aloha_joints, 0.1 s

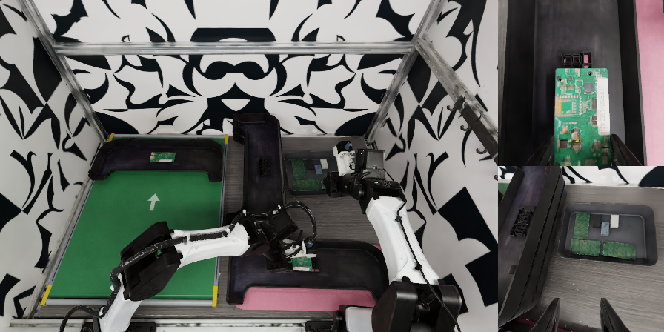R joints -5 78 67 -38 -14 -7, 374 -298 217, 65 17 -74, 16 -98 -9, 37. L joints -62 123 91 -29 14 25, 190 -171 57, -3 -50 -87, -100 3 1, 47. Camera -104 -43 911, 61 -1 -79, -1 -100 1
[-1.080, 2.153, 1.585, -0.508, 0.241, 0.438, 0.52, -0.083, 1.358, 1.161, -0.668, -0.237, -0.119, 0.41]

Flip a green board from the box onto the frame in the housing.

[-1.088, 2.226, 1.670, -0.508, 0.237, 0.420, 0.44, -0.083, 1.358, 1.161, -0.668, -0.237, -0.119, 0.40]
